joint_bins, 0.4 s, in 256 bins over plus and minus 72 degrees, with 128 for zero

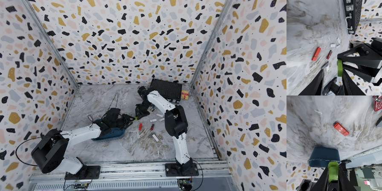R joints 29 123 107 -76 -30 89, 315 -34 117, -26 43 -87, -87 -50 2, 17. L joints -38 88 43 9 19 -79, 288 3 121, 40 -74 -55, 29 -46 84, 39. Camera -102 -52 880, 63 -3 -78, -3 -100 1

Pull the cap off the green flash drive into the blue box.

128 128 128 128 128 128 0 128 128 128 128 128 128 101
